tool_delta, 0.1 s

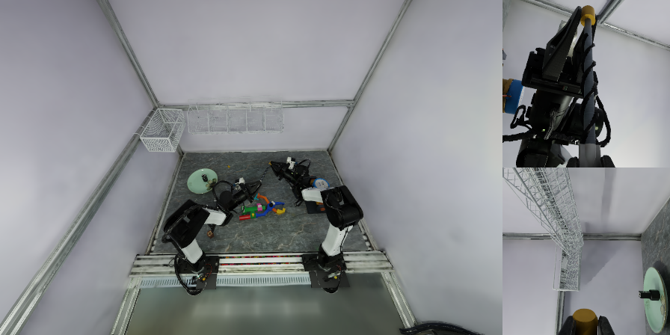R 111 683 567, -74 -5 67, -7 100 0, 15. L 29 678 430, 81 -16 56, -30 -94 18, 13. Camera 889, -1 78 62, 100 1 0

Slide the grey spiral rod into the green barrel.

R500500500500500500518 L500500500500500500487
